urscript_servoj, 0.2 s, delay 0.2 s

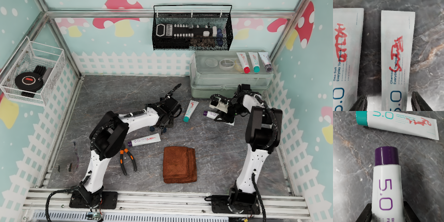R joints -8 121 87 -49 -36 -79, 423 -264 53, 16 57 -81, 96 -27 -1, 35. L joints -43 123 88 -35 -16 -39, 391 19 36, 45 2 -89, 2 -100 -1, 48. Camera -167 -17 970, 56 2 -83, 3 -100 0
servoj([-0.1387, 2.1171, 1.5124, -0.8581, -0.6344, -1.3865]) # right
rq_move(159) # right
servoj([-0.7456, 2.1528, 1.5409, -0.6079, -0.2834, -0.6727]) # left
rq_move(125) # left

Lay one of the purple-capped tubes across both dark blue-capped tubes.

rq_move(200) # right
servoj([-0.7472, 2.0877, 1.5664, -0.6157, -0.2834, -0.6650]) # left
rq_move(124) # left
